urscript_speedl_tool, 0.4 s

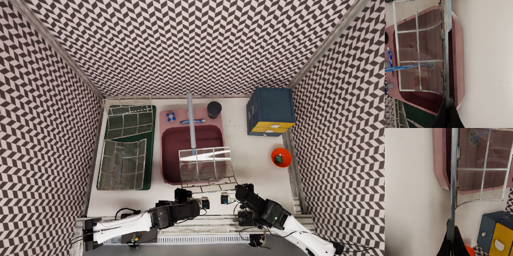R 205 967 58, -25 85 47, -7 -50 86, 0. L -18 951 36, 34 82 47, 4 48 -87, 1. Camera 1150, 0 94 35, 100 0 0

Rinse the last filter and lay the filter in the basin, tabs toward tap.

speedl(in_tool([0.139, 0.005, 0.034, 0.03, 0.05, -0.09]), a=5) # right
rq_move(255) # right
speedl(in_tool([-0.129, 0.017, -0.059, 0.03, -0.06, -0.08]), a=5) # left
rq_move(255) # left
